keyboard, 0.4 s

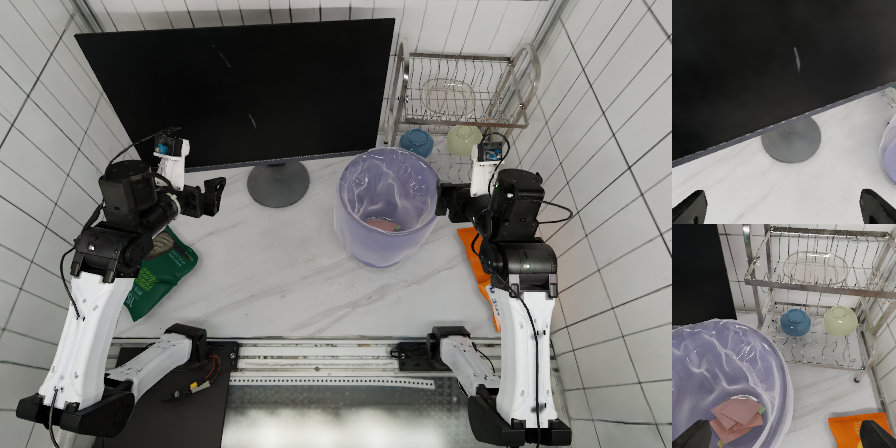R 254 573 407, -6 46 89, 100 0 6, 92. L -276 586 431, 24 44 86, 96 0 -27, 92. Camera 955, 0 88 48, 100 0 0

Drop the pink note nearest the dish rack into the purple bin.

-
